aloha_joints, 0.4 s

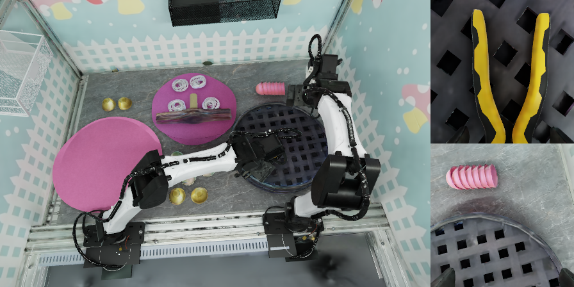R joints -10 85 75 -47 -1 -1, 376 -371 199, 55 -9 -83, -16 -99 0, 93. L joints -73 132 117 -52 -9 -21, 191 -201 79, 26 -30 -92, -76 -65 -1, 72. Camera -139 -50 899, 46 -1 -89, -6 -100 -2
[-1.274, 2.311, 2.038, -0.914, -0.162, -0.358, 0.77, -0.169, 1.475, 1.313, -0.816, -0.020, -0.022, 1.00]

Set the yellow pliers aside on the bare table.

[-1.273, 2.312, 2.011, -0.886, -0.162, -0.358, 0.58, -0.169, 1.475, 1.313, -0.816, -0.020, -0.022, 1.00]
